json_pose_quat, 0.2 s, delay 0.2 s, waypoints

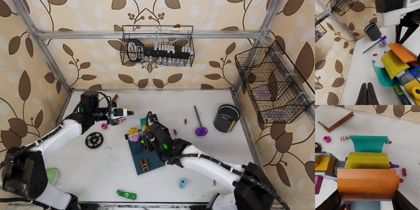R 292 -40 179, 70 30 -65, 36 -93 -4, 72. L 364 64 250, 27 -91 -31, -83 -5 -56, 0. Camera -112 -78 901, 63 3 -78, 2 -100 -2
{"right": {"position": [0.292, -0.040, 0.179], "rotation": [0.095, -0.894, -0.158, -0.409], "gripper": 0.072}, "left": {"position": [0.364, 0.064, 0.250], "rotation": [0.189, 0.465, -0.661, 0.557], "gripper": 0.000}}

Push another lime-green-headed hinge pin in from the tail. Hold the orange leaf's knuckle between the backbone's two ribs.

{"right": {"position": [0.296, -0.040, 0.174], "rotation": [0.080, -0.890, -0.167, -0.416], "gripper": 0.030}, "left": {"position": [0.394, 0.075, 0.210], "rotation": [0.327, 0.506, -0.635, 0.483]}}
